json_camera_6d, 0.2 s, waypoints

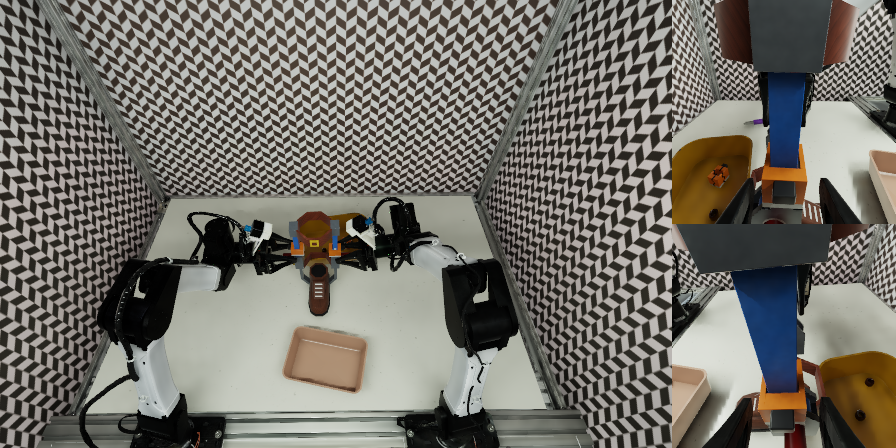R 13 73 868, -97 15 21, 3 -76 65, 45. L -112 72 859, 100 -1 2, 2 77 -63, 45. Camera 892, -1 -63 -77
{"right": {"position": [0.013, 0.073, 0.868], "rotation": [-0.261, -0.637, -0.725, 0.025, -0.755, 0.655], "gripper": 0.045}, "left": {"position": [-0.112, 0.072, 0.859], "rotation": [0.003, -0.633, -0.774, 0.021, 0.774, -0.633], "gripper": 0.045}}

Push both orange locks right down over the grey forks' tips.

{"right": {"position": [0.038, 0.065, 0.858], "rotation": [-0.252, -0.619, -0.744, 0.084, -0.780, 0.620], "gripper": 0.045}, "left": {"position": [-0.135, 0.065, 0.854], "rotation": [0.004, -0.629, -0.777, 0.098, 0.774, -0.626], "gripper": 0.045}}
